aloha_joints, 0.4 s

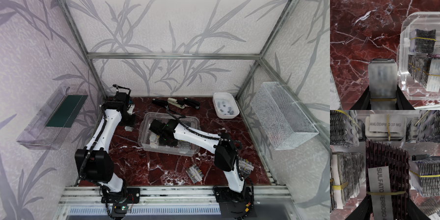R joints 57 122 107 -69 15 65, 269 44 103, 28 -4 -96, -14 -99 0, 48. L joints -4 90 86 -68 1 3, 343 274 187, 30 -4 -95, -14 -99 0, 36. Camera -120 76 883, 63 -1 -77, -1 -100 1
[-0.072, 1.576, 1.494, -1.185, 0.010, 0.051, 0.39, 1.003, 2.125, 1.874, -1.205, 0.269, 1.133, 0.52]

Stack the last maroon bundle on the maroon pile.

[-0.072, 1.576, 1.494, -1.185, 0.010, 0.051, 0.25, 1.004, 2.125, 1.868, -1.202, 0.272, 1.135, 0.70]
